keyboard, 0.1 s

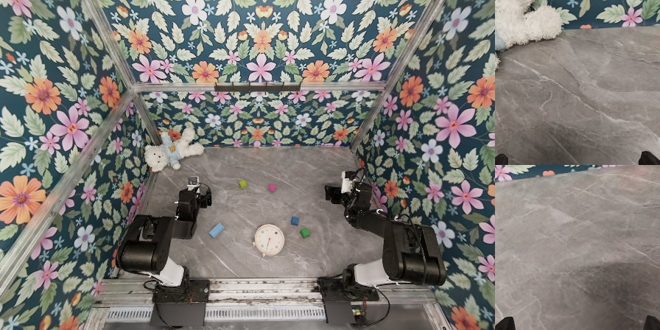R 400 783 506, -5 51 86, 99 12 -2, 85. L -228 789 504, -1 38 93, 100 4 -1, 88. Camera 886, 0 77 64, 100 0 0

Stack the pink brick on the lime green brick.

R> d18 f1 w4 k5 l1 x10 L> d27 f2 w4 k3 e4 j1 x6
